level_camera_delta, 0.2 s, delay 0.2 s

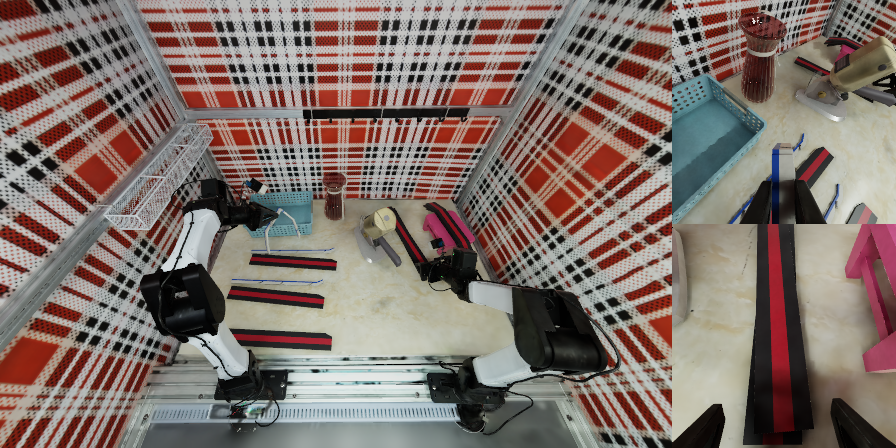R 349 755 424, -20 66 72, 96 0 27, 76. L -215 550 496, 72 50 48, 64 -23 -73, 15. Camera 798, 0 77 64, 100 0 0

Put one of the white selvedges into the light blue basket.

R500498500501500500501 L501475593525488500485
